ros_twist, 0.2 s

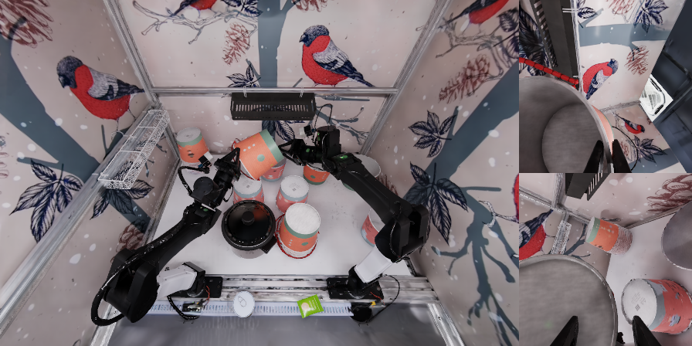R 415 -33 333, 50 80 -32, 22 -48 -85, 46. L 347 139 390, 85 -39 35, -32 13 94, 6. Camera -152 55 849, 66 1 -75, 1 -100 0

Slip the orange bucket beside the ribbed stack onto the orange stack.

right_twist: {linear: {x: 0.000, y: -0.003, z: 0.001}, angular: {x: 0.00, y: 0.00, z: 0.00}}
right_gripper: {position: 0.046}
left_twist: {linear: {x: -0.001, y: -0.003, z: 0.000}, angular: {x: 0.00, y: 0.00, z: 0.00}}
left_gripper: {position: 0.002}
